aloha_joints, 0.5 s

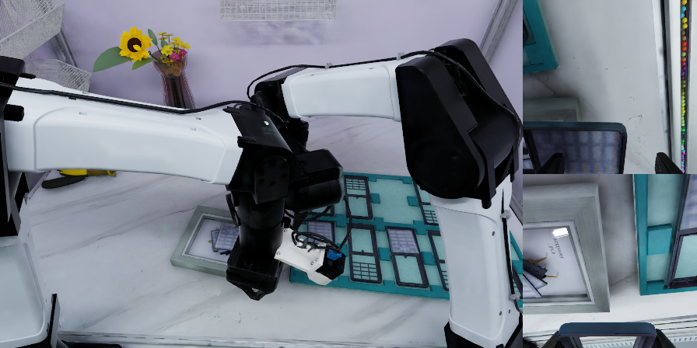R joints 43 116 93 -77 -16 56, 220 -34 83, -33 9 -94, -25 -97 0, 53. L joints -68 106 83 -68 1 35, 120 -9 93, -3 2 -100, -97 23 3, 60. Camera -148 -32 558, 73 5 -68, 5 -100 -2
[-1.189, 1.854, 1.445, -1.191, 0.014, 0.610, 0.64, 0.755, 2.032, 1.623, -1.339, -0.285, 0.975, 0.56]

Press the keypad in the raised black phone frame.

[-1.188, 1.840, 1.445, -1.196, 0.011, 0.614, 0.64, 0.758, 2.034, 1.620, -1.330, -0.261, 0.975, 0.42]
